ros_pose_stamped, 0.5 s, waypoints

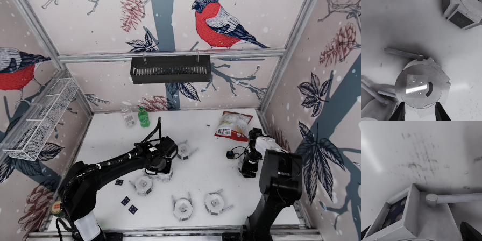R 319 -374 29, -1 -1 -100, 94 -34 0, 94. L 294 51 93, 28 -4 -96, -17 -99 -1, 35. Camera -97 -62 895, 65 2 -76, 0 -100 -3
right_pose: {position: {x: 0.3185, y: -0.3745, z: 0.0293}, orientation: {x: 0.819, y: 0.574, z: -0.006, w: 0.001}}
right_gripper: {position: 0.0944}
left_pose: {position: {x: 0.2938, y: 0.0510, z: 0.0928}, orientation: {x: 0.986, y: -0.083, z: 0.141, w: 0.008}}
left_gripper: {position: 0.0346}

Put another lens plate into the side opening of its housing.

right_pose: {position: {x: 0.3185, y: -0.3746, z: 0.0292}, orientation: {x: 0.819, y: 0.573, z: -0.006, w: 0.001}}
right_gripper: {position: 0.0951}
left_pose: {position: {x: 0.3033, y: 0.0565, z: 0.0702}, orientation: {x: 0.975, y: -0.145, z: 0.165, w: -0.028}}
left_gripper: {position: 0.0356}
